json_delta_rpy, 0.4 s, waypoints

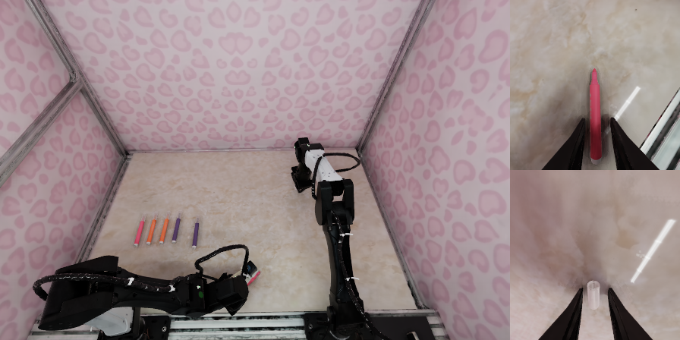R 515 -252 15, 9 3 -100, -97 -22 -9, 35. L 109 -14 19, 37 -43 -82, -76 -65 -1, 36. Camera -114 -58 881, 64 0 -77, -2 -100 -1

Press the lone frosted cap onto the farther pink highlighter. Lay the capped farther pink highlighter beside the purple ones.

{"right": {"position": {"x": -3.2, "y": -0.1, "z": -15.5}, "rotation": {"roll": -0.2, "pitch": 1.2, "yaw": 0.5}}, "left": {"position": {"x": -4.8, "y": 18.2, "z": -20.6}, "rotation": {"roll": 3.7, "pitch": 1.4, "yaw": -0.3}}}
